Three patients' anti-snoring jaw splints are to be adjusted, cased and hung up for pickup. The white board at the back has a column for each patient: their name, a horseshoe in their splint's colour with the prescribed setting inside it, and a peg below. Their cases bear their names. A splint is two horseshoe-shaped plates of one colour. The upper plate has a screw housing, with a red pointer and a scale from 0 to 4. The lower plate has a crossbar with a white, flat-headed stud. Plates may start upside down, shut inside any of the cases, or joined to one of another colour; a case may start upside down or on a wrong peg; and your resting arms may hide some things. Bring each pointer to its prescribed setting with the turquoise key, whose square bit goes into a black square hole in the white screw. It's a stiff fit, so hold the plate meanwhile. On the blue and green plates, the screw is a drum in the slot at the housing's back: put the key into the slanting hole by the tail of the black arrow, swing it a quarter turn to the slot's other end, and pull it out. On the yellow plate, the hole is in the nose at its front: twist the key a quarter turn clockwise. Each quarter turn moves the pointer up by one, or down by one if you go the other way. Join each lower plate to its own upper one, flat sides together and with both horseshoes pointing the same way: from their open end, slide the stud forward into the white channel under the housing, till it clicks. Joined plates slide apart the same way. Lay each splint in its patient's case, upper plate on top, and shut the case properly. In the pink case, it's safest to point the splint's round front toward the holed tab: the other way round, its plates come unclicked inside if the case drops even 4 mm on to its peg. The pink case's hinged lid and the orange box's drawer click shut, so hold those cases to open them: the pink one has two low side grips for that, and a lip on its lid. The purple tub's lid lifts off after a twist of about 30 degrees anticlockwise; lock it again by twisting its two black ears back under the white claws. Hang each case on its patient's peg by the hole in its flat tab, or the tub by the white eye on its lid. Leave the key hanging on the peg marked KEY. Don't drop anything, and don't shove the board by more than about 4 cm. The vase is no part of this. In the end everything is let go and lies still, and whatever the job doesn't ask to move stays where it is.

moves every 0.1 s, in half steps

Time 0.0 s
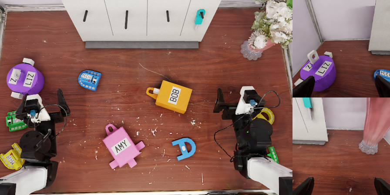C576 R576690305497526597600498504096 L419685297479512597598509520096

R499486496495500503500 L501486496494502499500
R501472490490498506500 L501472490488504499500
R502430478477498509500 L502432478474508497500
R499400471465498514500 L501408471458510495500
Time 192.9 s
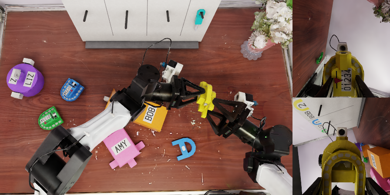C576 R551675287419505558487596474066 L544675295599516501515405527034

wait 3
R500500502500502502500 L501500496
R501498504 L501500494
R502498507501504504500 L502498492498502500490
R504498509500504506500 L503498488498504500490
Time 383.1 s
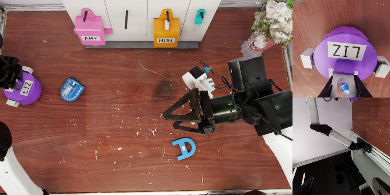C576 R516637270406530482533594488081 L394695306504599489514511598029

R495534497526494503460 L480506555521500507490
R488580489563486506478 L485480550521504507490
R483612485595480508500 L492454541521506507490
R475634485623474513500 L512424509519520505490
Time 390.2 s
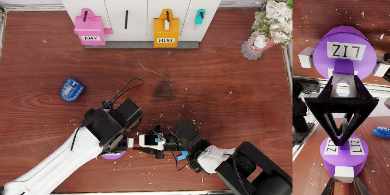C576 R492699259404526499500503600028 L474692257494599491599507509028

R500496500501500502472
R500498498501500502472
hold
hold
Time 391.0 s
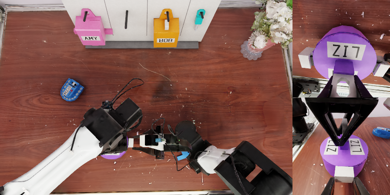C576 R492699259403526500500503600028 L474692257494599491599507509028

L502502500500488500490
L504502501500472500490
L504502501500460500490
L506502501500448500490
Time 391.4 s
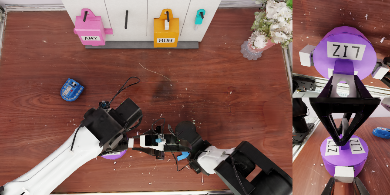C576 R492699259403525500500502600028 L474692257494599491598507521028

L510502502500440500490
L512502503500436500490
L509502504498434500490
L509502504498436500490
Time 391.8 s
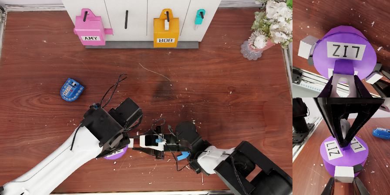C576 R492699259403525500500502600028 L475692257496600491589508544028

L509504504498436500490
L507504504498448500490
L507504504498460500490
L507504504496474499490
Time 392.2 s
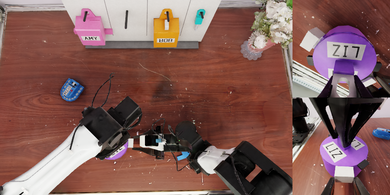C576 R492699259403525500500502600028 L476692257498599490575508565028

L505502503499484498490
L505498503499492498490
L503492503499498498490
L503478503499502498490
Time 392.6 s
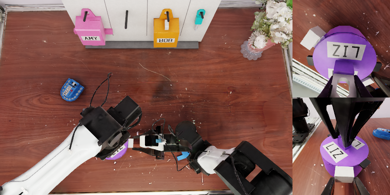C576 R492699259403525499500502600028 L476691257498600490572508569028

L503466503
L500452500
L498442500
L491450494495504503490
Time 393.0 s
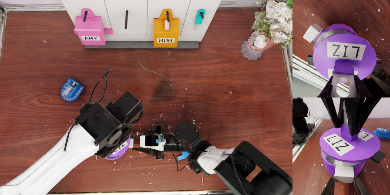C576 R492699259403525499500502600028 L478685259501600492572505569028

L486464488493504504490
L483482485492504506490
L485494488492502506490
L488498491495502505490
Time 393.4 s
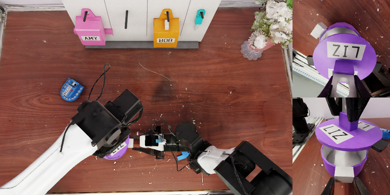C576 R492699259403525499500502600028 L478680258500600491573506568028

L491500494
L493500496
L493500496
L495500497
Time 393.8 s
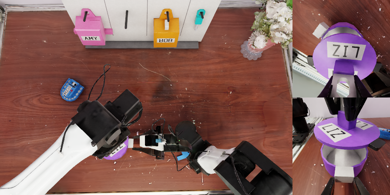C576 R492699259403525499500502600028 L477680258499599490573507568028

L496500499
hold
hold
hold
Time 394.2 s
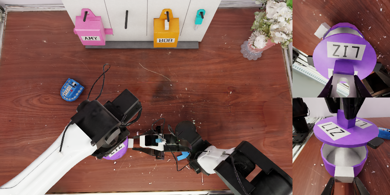C576 R492699259403525499500502600028 L476680258499599490573508568028

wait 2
R500500502500500500523 L499492510
R500500502500500500523 L501480519
R500500500500500500520 L477466527
L452460527
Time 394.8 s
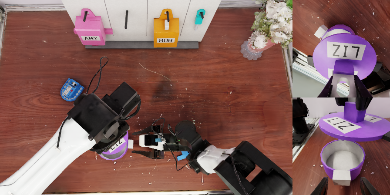C576 R492698259403525499500502600049 L476676262501600491572506569028

R511500499 L402472510
R521498499 L370482494495506503490
R540494496 L348488480498510501490
R557490494 L342488472500516500490
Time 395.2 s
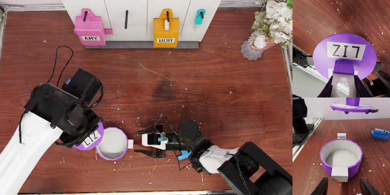C576 R494698260403524500501502600049 L459673264501599488570508571028

R554492489 L345492475502522499490
R543496486499494498500 L345498477502526500490
R525506482497494497500 L374516474502528500490
R515510481495494497500 L403530469501532502490
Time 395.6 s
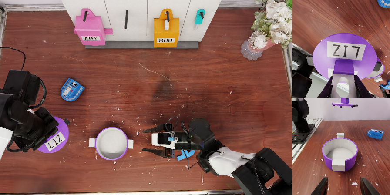C576 R500695261403524501501500600049 L433672261504599489570505571028

R510512484495496497500 L467564459501530502490
R508510485495496497500 L517588459506526501490
R507508487 L549606463508518502490
R507508489 L560608476512510501490
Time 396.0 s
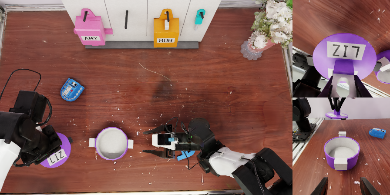C576 R501696260403525499500502600049 L433686250502599483580509559028

R506506491 L547596495516502502490
R505504495 L533584508516496500490
R503500497 L518562519517492498490
L511550521515494498490
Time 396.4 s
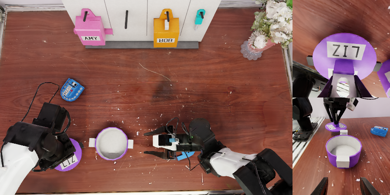C576 R502696259403525498499503600049 L437698248501599486581508558028

L508538518513496499490
L507532512509496498490
L504526507506498500490
L505522503
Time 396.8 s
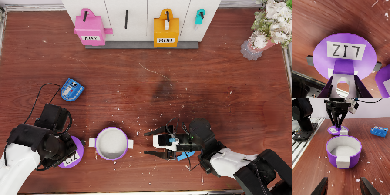C576 R502696259403525498499503600049 L438702249502599490580505559028

L504518501
L504514499
L503512497
L503512497
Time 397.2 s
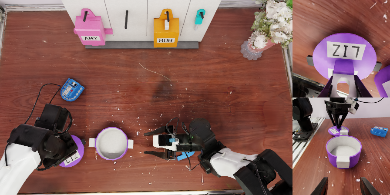C576 R502696259403525498499503600049 L438702250502600490580504559028

L503512497
L503510497
L502506500
hold
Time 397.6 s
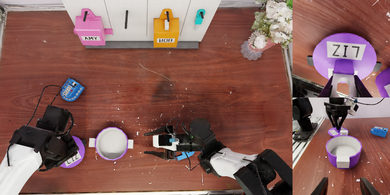C576 R502696259403525498499503600049 L438704249502600491580504560028

hold
hold
hold
hold
R514494502500508498500 L499502498
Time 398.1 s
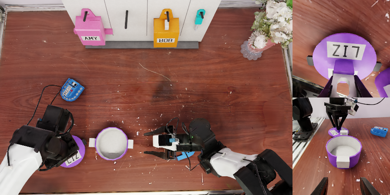C576 R502696259403525498499503600049 L438704250502600491580504560028

R528488503500516494500 L499504498
R568470509497536487500 L499508498
R597456516497552481500 L500512500
R625452520490566475500 L500512502
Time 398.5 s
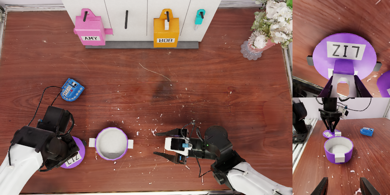C576 R512686259405526516516497599049 L438705249502599490580505560028

R638464519479572468500 L501512504
R647488513464576462500 L501506504502500500520
R653508506453578459500 L501502504502500500520
R652502502448576460500 L499492504502500500518
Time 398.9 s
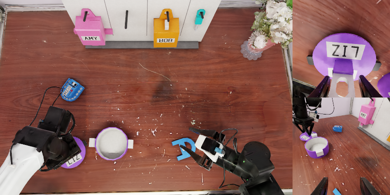C576 R534673263421534550552495585049 L438706249502599490580505560047

R656496496447574464500 L500478502
R655490490449570466500 L500450502
R653482483450566469500 L503422505
R646474479453560474500 L527402507504502501500
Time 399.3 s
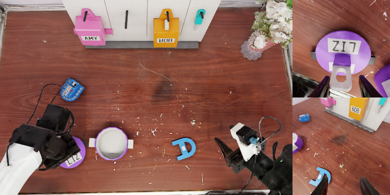C576 R560666266453555569582499557049 L439700250502600491580504559047

R640468478452558477500 L549398500503506505500
R630468477455552482500 L587416491501508511500
R621464479457548483500 L606432488502506515500
R590474480466534487500 L622458492504502517500
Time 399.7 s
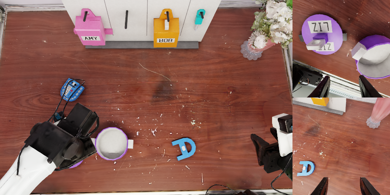C576 R582658266481571568596500527049 L456688250499600494587504550047

R565482481473524491500 L626476499508498518500
R531494483481512495500 L630486506512496518485
R514496487488504497500 L633490511517496515485
R506496491493502496500 L637490514520498511491
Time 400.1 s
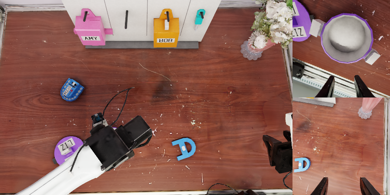C576 R587657264487577563598500520049 L481687250491600498589509544032

R503496495 L636490516522500510500
R505494497 L636488516523502508500
R504492499 L636490516523502508500
R504492499 L632496515521504507500
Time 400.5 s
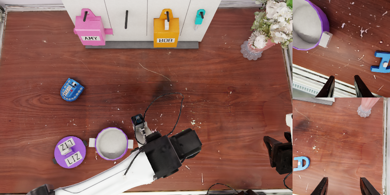C576 R588657264489578562598499519049 L507687251491599509591505540032

R502496500 L628502514521506507500
L616522513521506505500
L608540513521508505500
L577556515519506507500
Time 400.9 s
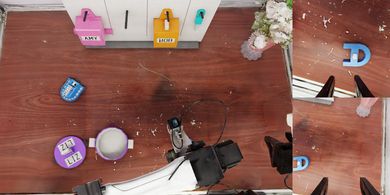C576 R588656264489578561598498519049 L530693251492598518594501535032

L555564520515504506500
L521548522511502505500
L512530526510500501500
L509508523509500498500
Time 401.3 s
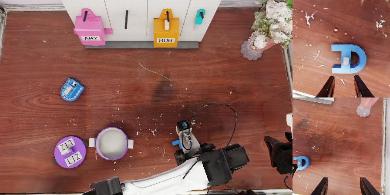C576 R588656264489578561598498519049 L535701252490597521594502534032

L501504519508500500500
L498504516506500501500
L496504516
L495502513
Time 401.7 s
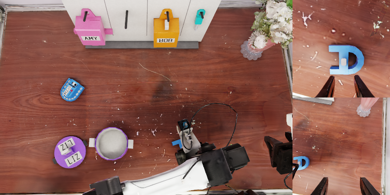C576 R588656264489578561598498519049 L535701253491597522594501534032

L495502513
L495502513
L496502509
L497502505
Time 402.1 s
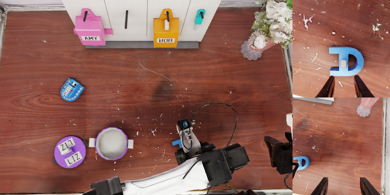C576 R588656264489578561598498519049 L535701254491597524594501534032

hold
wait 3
L500504500
L500506502
L499514504
